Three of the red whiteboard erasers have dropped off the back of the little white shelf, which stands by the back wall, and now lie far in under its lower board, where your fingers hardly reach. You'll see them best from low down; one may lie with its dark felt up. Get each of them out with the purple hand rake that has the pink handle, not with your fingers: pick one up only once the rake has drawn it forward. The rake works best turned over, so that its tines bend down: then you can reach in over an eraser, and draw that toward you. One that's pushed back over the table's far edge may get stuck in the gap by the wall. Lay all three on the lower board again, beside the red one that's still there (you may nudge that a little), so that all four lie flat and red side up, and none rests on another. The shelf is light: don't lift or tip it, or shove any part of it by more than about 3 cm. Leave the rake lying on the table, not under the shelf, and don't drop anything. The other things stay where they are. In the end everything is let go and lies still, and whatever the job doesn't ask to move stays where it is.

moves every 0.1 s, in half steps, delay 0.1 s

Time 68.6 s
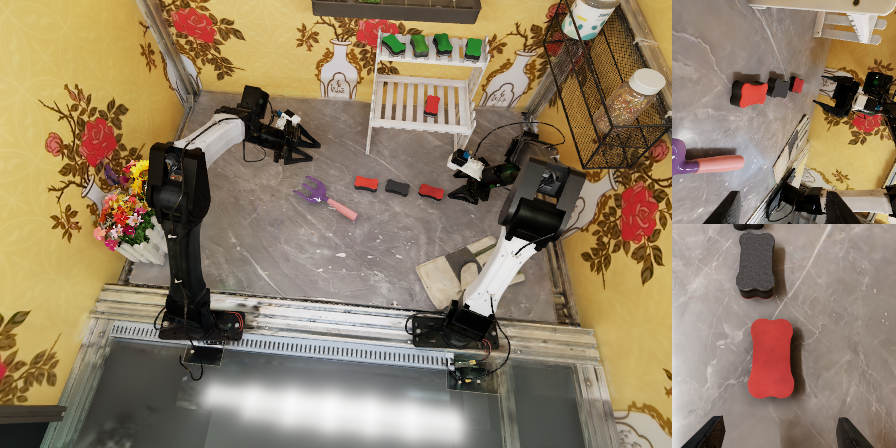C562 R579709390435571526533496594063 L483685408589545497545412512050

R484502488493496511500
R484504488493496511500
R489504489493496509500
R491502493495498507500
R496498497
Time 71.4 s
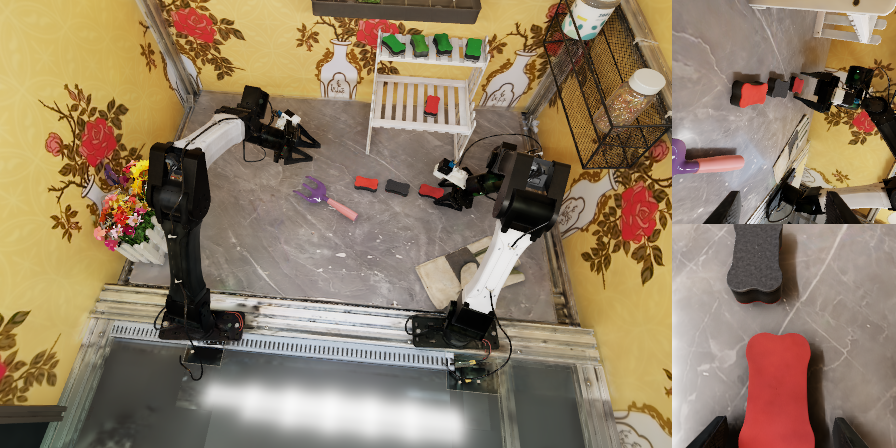C562 R572721391431569523532500595059 L483685408589545497545412512050

hold
hold
hold
R500500500500500500469
R500500500500500500469
R500500500500500500483
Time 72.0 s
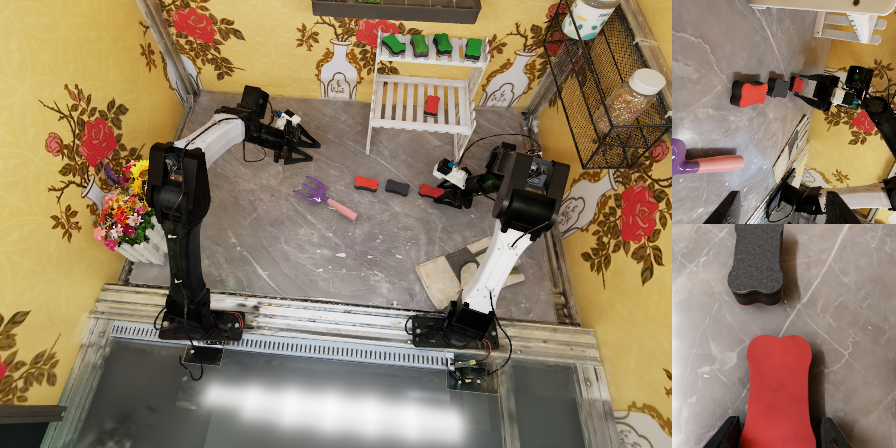C562 R572721391431569523532500595032 L483685408589545497545412512050

R500500500500500500495
R500500500500500498495
R502500500500500500495
R503474492488510499505
R506450483476518499500
R514408502475536491500
R527368527482550482500
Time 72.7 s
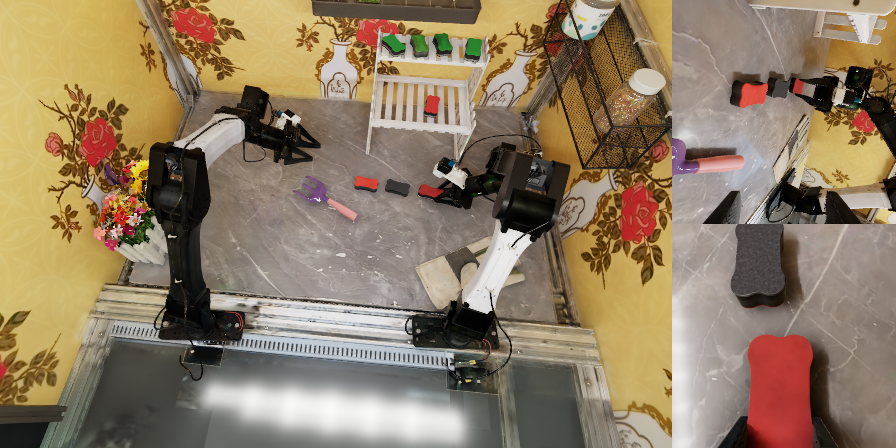C562 R571719389431570521538510592032 L483685408589545497545412512050

R535332552493568473500
R540318562498580470500
R540328562499594476500
R544342563502602480500
R548366567506608487500
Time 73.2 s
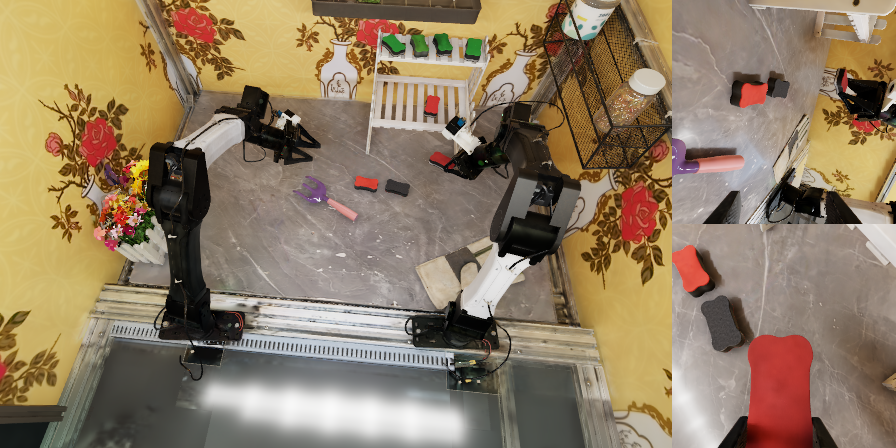C562 R573689398455579543574506567032 L483685408589545497545412512050

R554378576515610490500
R559392589525612493500
R563398601534614494500
R556418610538608495500
R549436619542600499500
